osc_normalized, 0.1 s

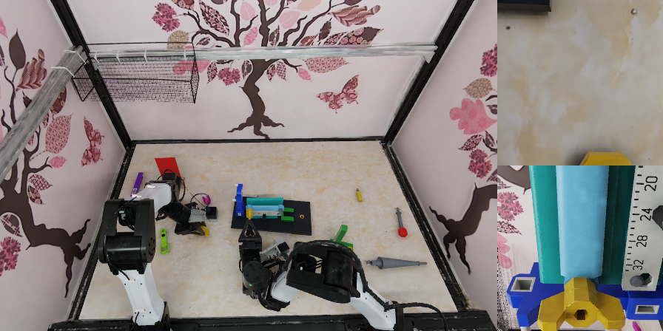R 282 54 86, 100 2 1, 1 -3 -100, 60. L 318 218 23, -5 -50 -87, -100 9 0, 24. Camera -126 64 894, 64 -1 -77, -3 -100 0

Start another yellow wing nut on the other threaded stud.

[-0.021, 0.026, 0.011, -0.089, -0.004, 0.052, -0.33, 0.005, -0.001, 0.064, -0.006, -0.004, 0.013, 1.00]
